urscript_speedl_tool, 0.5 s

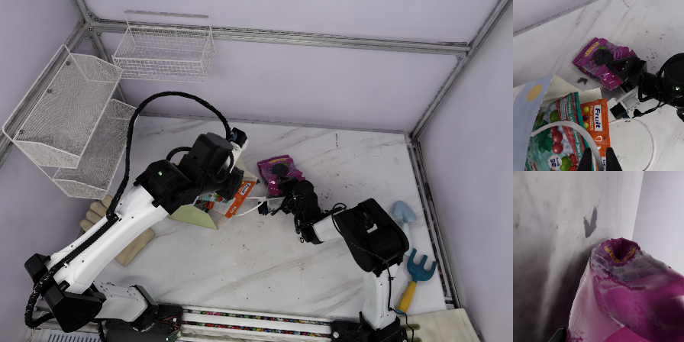R 98 895 529, -36 39 84, -17 -92 36, 61. L -43 638 407, 39 73 57, 83 0 -56, 7. Camera 942, 1 84 55, 100 -2 0

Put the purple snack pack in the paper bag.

speedl(in_tool([-0.042, 0.160, -0.154, 0.08, 0.30, -0.20]), a=5) # right
rq_move(96) # right
speedl(in_tool([0.000, 0.000, 0.000, 0.00, 0.00, 0.00]), a=5) # left
rq_move(246) # left
